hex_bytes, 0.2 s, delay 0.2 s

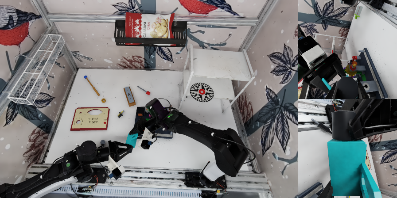R -72 764 282, -80 56 -22, -60 -74 30, 36. L -93 748 207, 93 25 27, -17 94 -29, 27. Camera 932, 0 84 54, 100 0 0

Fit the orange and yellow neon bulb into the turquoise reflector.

7F9805803800800800FFF8098007F9800800800FFF
